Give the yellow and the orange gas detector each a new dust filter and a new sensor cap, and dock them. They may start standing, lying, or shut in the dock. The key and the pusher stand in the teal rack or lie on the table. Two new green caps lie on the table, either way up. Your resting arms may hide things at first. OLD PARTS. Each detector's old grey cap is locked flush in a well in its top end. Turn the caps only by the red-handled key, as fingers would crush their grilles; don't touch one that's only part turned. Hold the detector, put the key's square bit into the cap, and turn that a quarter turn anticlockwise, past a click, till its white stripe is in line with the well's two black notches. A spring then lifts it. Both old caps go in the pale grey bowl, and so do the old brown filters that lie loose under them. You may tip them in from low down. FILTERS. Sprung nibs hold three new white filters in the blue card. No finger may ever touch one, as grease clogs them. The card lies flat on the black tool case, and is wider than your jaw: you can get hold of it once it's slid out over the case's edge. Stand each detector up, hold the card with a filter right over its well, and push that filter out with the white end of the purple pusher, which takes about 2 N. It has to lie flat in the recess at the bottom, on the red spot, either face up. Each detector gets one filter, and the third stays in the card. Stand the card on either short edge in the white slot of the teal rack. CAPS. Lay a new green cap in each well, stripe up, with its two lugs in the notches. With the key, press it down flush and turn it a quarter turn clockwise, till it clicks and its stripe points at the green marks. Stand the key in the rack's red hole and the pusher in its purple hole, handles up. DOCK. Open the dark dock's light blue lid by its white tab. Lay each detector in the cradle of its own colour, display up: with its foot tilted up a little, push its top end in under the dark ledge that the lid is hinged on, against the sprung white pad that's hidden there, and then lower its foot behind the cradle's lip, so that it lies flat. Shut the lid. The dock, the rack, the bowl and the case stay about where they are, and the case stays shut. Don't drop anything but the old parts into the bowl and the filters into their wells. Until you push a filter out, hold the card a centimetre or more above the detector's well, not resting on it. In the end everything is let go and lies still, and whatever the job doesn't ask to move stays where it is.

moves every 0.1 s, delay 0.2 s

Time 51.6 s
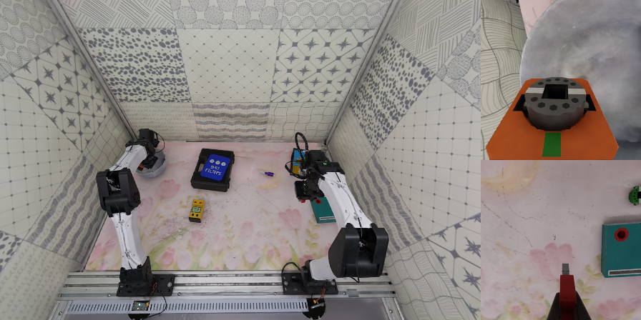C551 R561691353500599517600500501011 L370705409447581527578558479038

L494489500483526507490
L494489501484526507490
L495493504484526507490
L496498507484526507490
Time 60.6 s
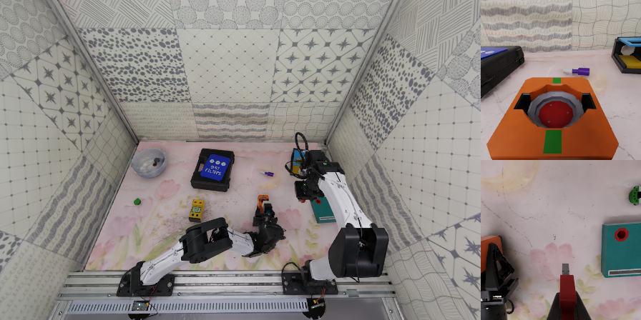C551 R561691353500599517600500501011 L523714358498511599600505501038

L498505495502498498490
L498503495502498498490
L498503495
L498503495
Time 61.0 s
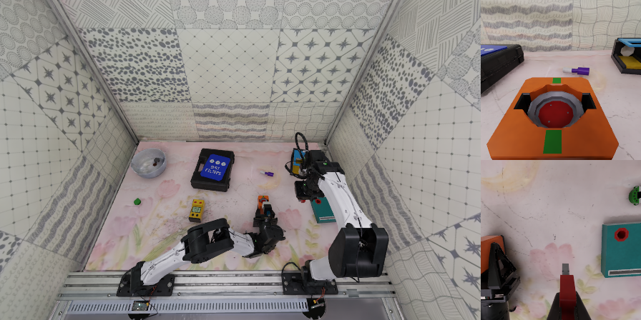C551 R561691353500599517600500501011 L523715358498510599600503502038

L498503495
L498503495
L498503495
L498503496
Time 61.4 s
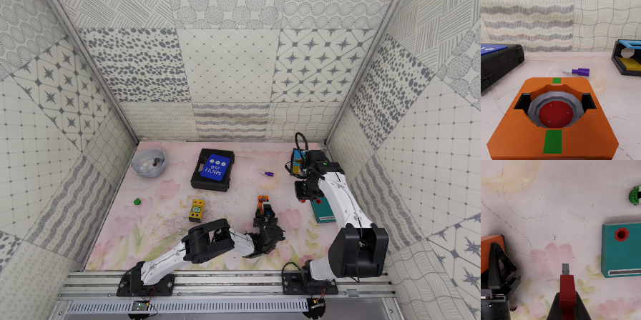C551 R561691353500599517600500501011 L523715358498509600600501502038

L498503497
L498502499
L498503500
L498502500
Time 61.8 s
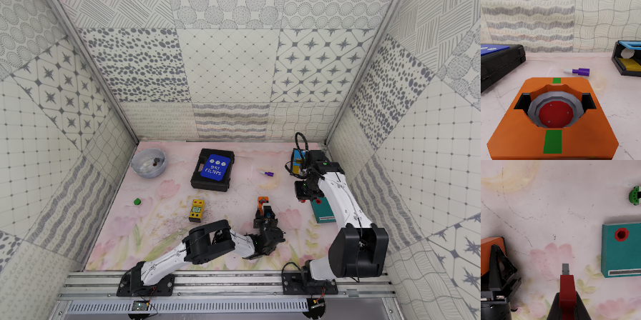C551 R561691353500599517600500501011 L523715357497509600600501503038

L498503500
L498503500
L498502500
L498502500
L498502500
L499502500
L499502500
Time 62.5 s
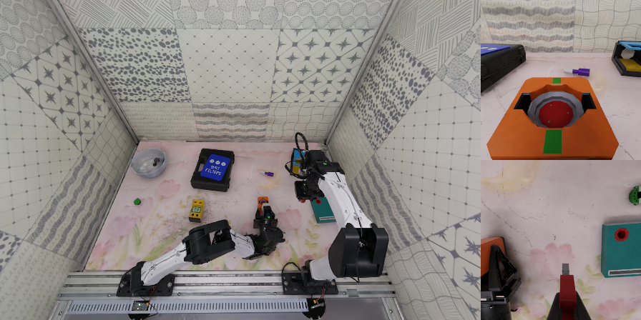C551 R561691353500599517600500501011 L523715357497509600600501503038

L499502500
L499502500
L499502500
L499502500
L499502500
L499502500
L499502500
L499502500
L499502500499500501540
L499502500499500501540
L501499500500500499530
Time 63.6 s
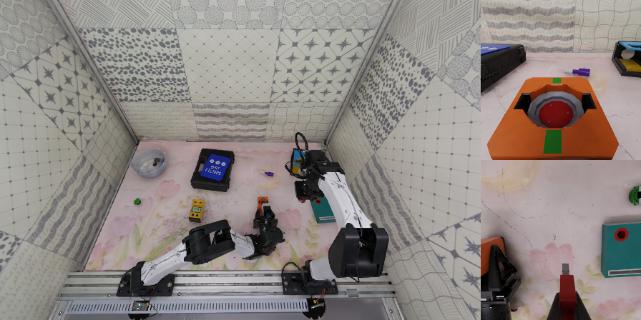C551 R561691353500599517600500501011 L523715357497509600600502503044

L505496501500501498505
L505496501
L506496501
L505496501
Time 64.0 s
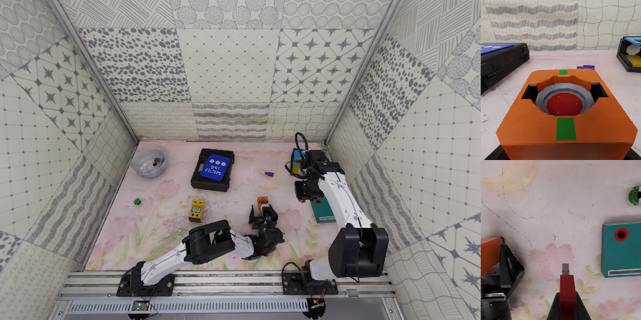C551 R561691353500599517600500501011 L521716357495509599600503505079

L505496501
L504496501
L503496501
L502494497
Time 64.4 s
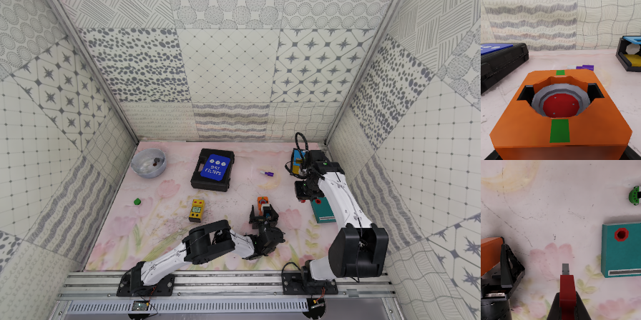C551 R561691353500599517600500501011 L522716357495510599600504504079

L501492494
L501488489
L501485484
L501480478
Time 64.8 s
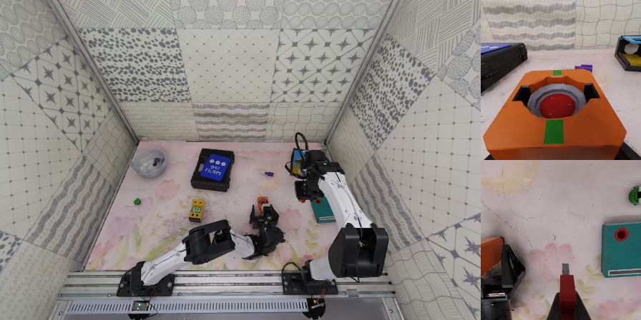C551 R561691353500599517600500501011 L522716357496510599600504504079

L499477474501499496500
L495469470500498494500
L491463467499497492500
L481452471492496491500
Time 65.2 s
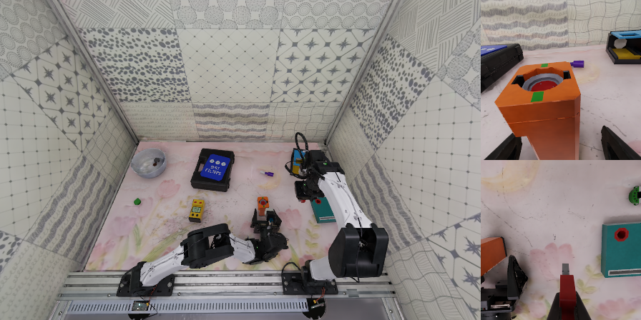C551 R561691353500599517600500501011 L525715350500512599600508499079

L472445475485496491500
L462451489480493494505
L457461497478492496505
L451478506476489501500
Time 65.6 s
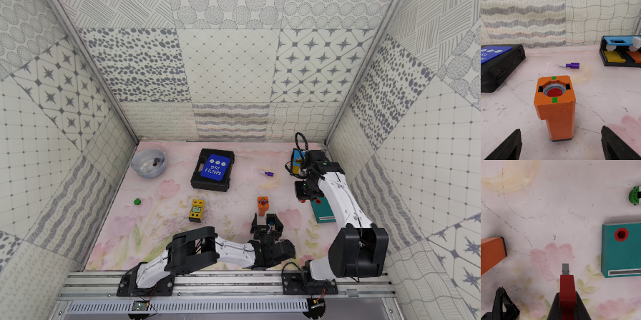C551 R561691353500599517600500501011 L523702340503521598600503496080

L446491512475488505500
L447495515475487506500
L449492514476487505500
L453488513477487503500
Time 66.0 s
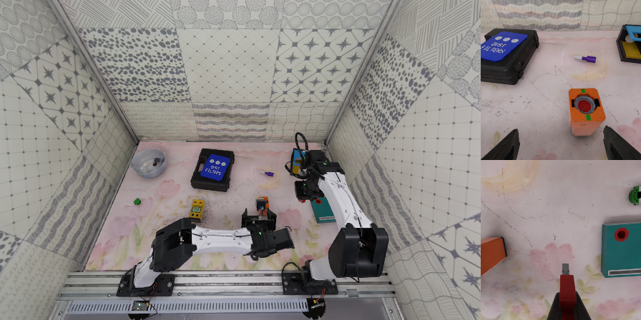C551 R561691353500599517600500501011 L512695343494544589600504504084

L455487513477488502500
L456489513477489502505
L457492513476490502505
L459494513476492501500
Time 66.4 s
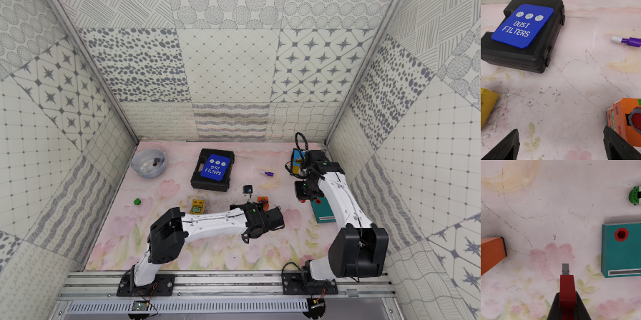C551 R561691353500599517600500501011 L498695348480565573598513515085

L460495512475494500500
L461496511475497499500
L463496511475499497500
L464497509476502495500
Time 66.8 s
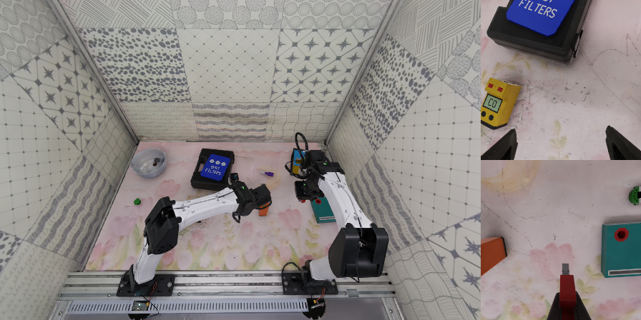C551 R561691353500599517600500501011 L485697354472582550596520522088

L466498509476505493500
L466499506478508492505
L465502503479510491505
L465506498480512490500
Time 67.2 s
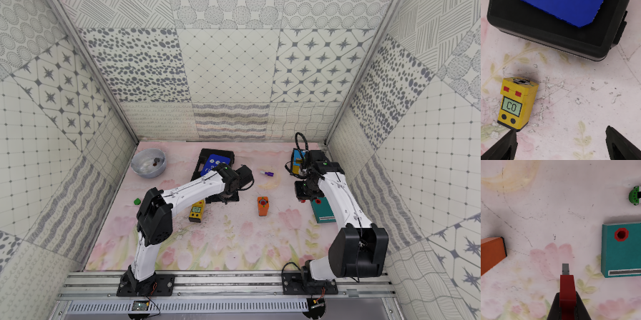C551 R561691353500599517600500501011 L472699358474593525596521519089

L465508495482513489500
L479504496489511491500
L484502495493511491500
L487502495496511491500
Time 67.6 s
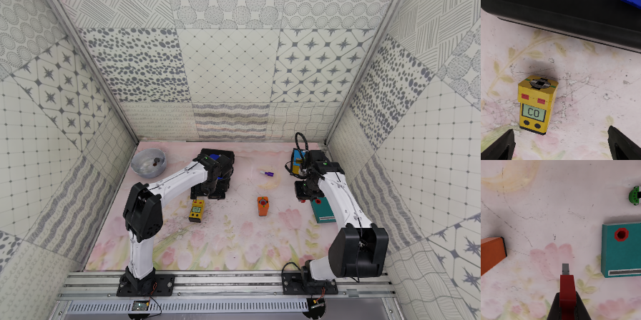C551 R561691353500599517600500501011 L459702358483599503598516509093

L484503493496511492500
L487500499499507494500
L490499502501506494500
L493500501501506495500
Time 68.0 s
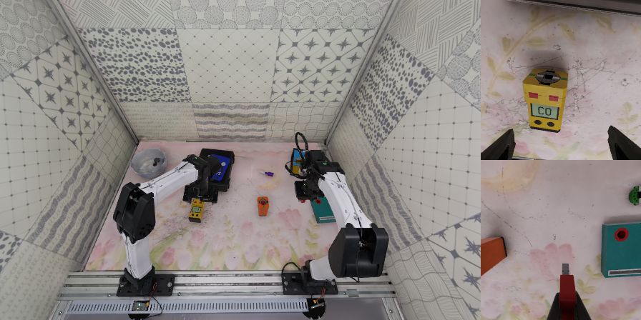C551 R561691353500599517600500501011 L453705354491599494600509499093

L492500499501505495500
L490499500502504496500
L491499501502503497500
L492498501502503497500
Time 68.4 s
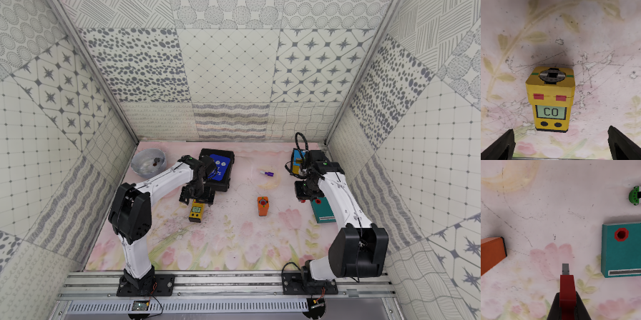C551 R561691353500599517600500501011 L451706353495599490600505494093

L492499502502503497500
L492499501502503497500
L494497502503502498500
L497496504504501498500
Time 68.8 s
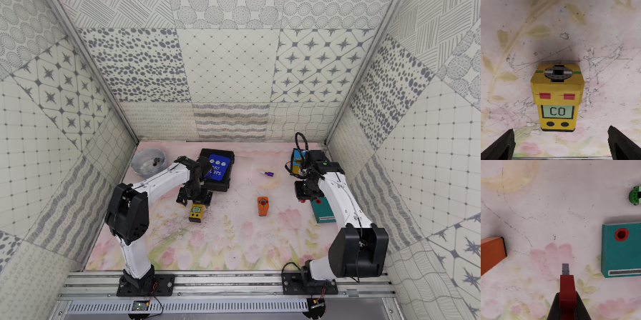C551 R561691353500599517600500501011 L448707351497599488600502491093

L498496505504501499500
L498496504504500499500
L498496504504500500500
L497496504504499500500
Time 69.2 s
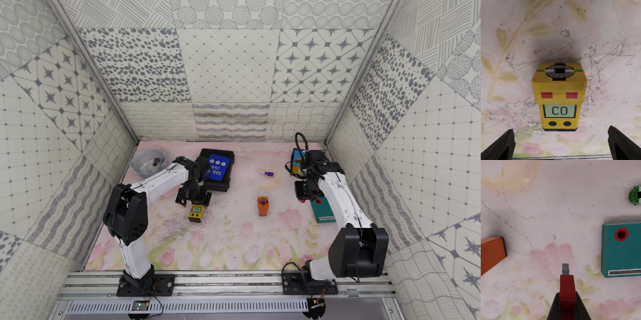C551 R561691353500599517600500501011 L448707351498599487599501489093

L497497504504499500500
L498498503503499500500
L498500503
L499500502
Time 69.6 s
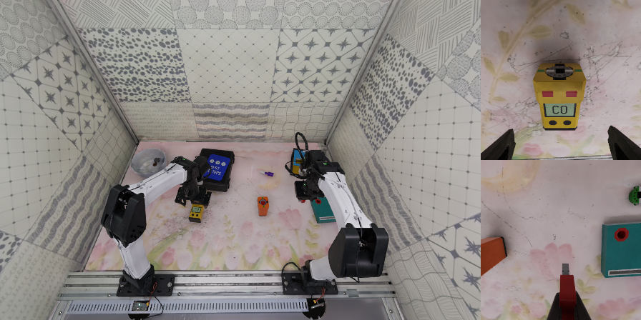C551 R561691353500599517600500501011 L448706351499599489599499489093

hold
hold
hold
hold
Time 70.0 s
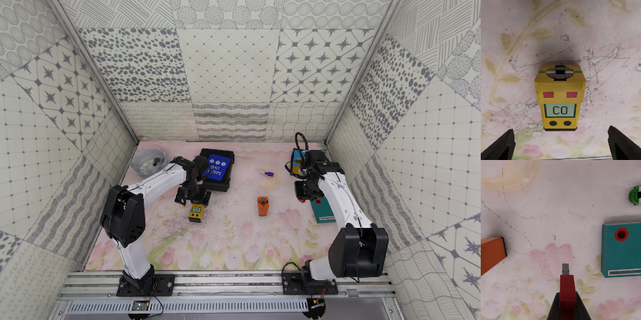C551 R561691353500599517600500501011 L448706352500600490599499490093

hold
hold
L500512499502500500492
L501523499503500500492
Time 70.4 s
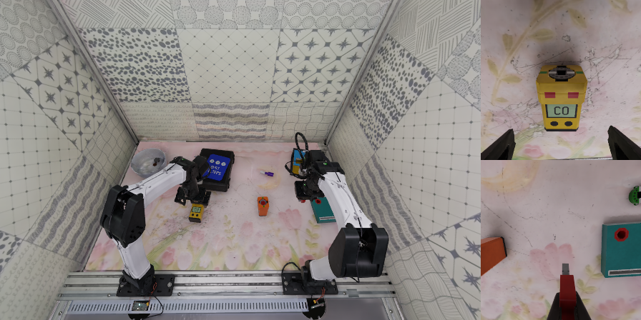C551 R561691353500599517600500501011 L448706352499600491599500489093

L501531498503500500494
L503532502504500500500
L504527506504499499500
L505523507504499499500
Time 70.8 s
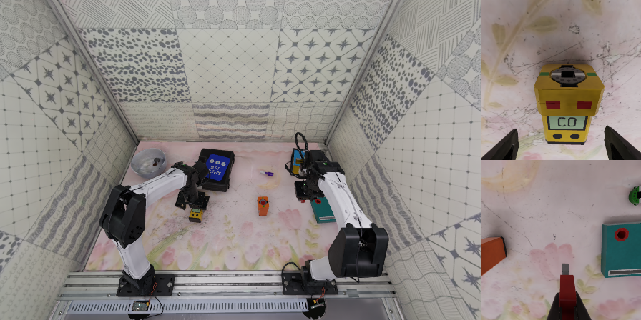C551 R561691353500599517600500501011 L446713349497599490599502489085

L505516506
L504512504
L503509502
L503508500
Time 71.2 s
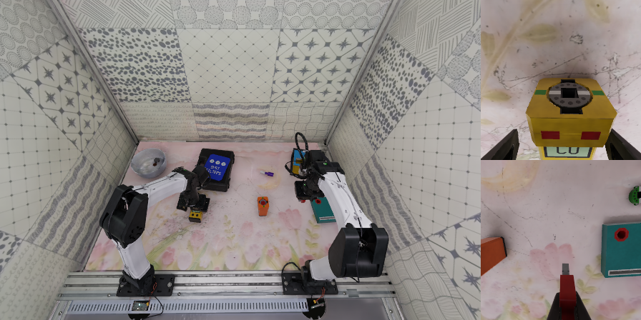C551 R561691353500599517600500501011 L446718351499600495599501490085

L502508498
L501508498
L501505498498500501460
L500503499499500500460
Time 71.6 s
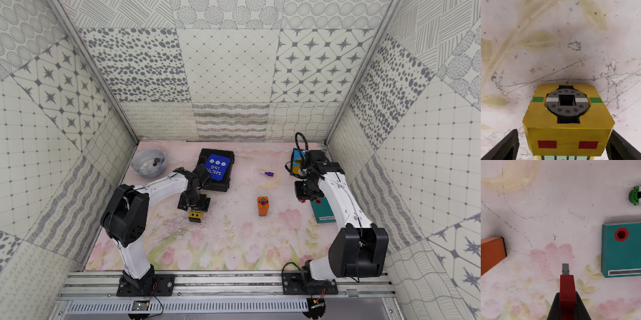C551 R561691353500599517600500501011 L447719351499600495600501490085

L500500499499500500474
L500500499499500500489
L500500499499500500489
L500500500500500500489
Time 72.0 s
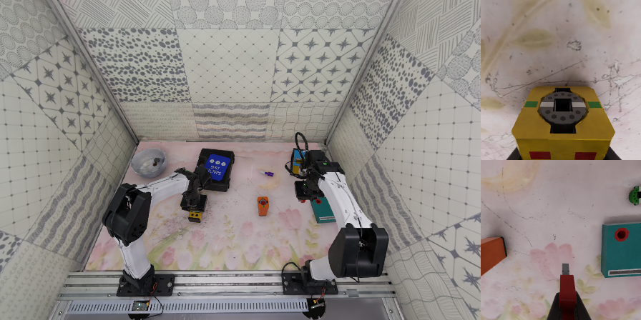C551 R561691353500599517600500501011 L447720351498600494600501490052

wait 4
L501486500
L501473500
L508461497504503497490
L516452496509505493490
L516456495510505492490
L522460493513507489490
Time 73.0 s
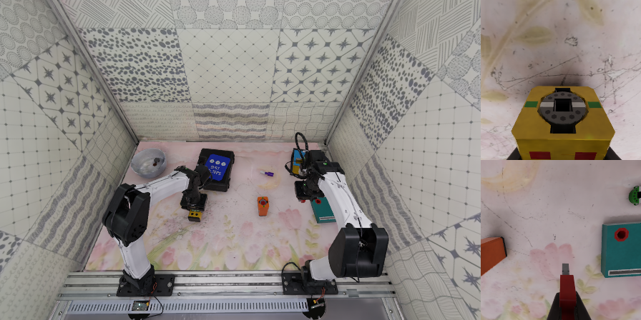C551 R561691353500599517600500501011 L448717351498600494599501489052

L527470491516509487490
L533476487518511485490
L538476488520512483490
L541473495522512480490
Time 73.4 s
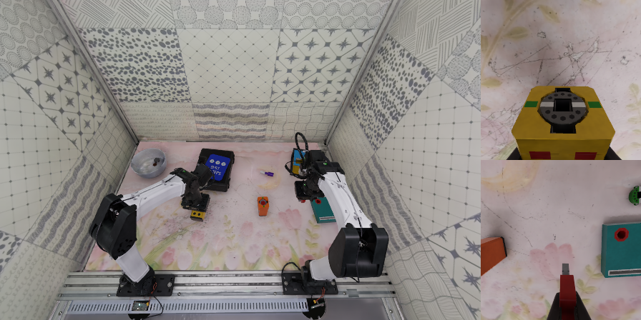C551 R561691353500599517600500501011 L454708347504600504598497481052

L543472499524511479490
L544472499524511478490
L546470499525512478490
L547468501525512477490
